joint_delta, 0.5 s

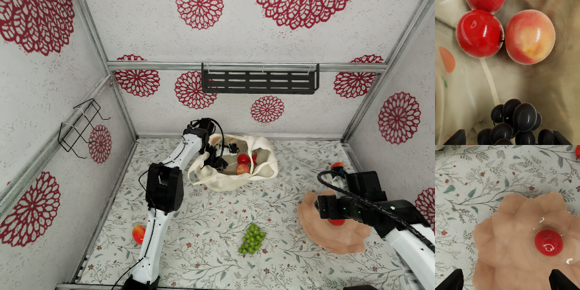R joints 7 59 56 -55 1 3, 260 -272 188, 55 5 -83, 9 -100 0, 76. L joints -16 144 133 -60 24 68, 521 91 79, 19 -46 -86, -98 -7 -18, 72. Camera -96 73 818, 70 3 -71, 4 -100 -1

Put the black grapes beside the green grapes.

R500500500500500500501 L444398405523433367459
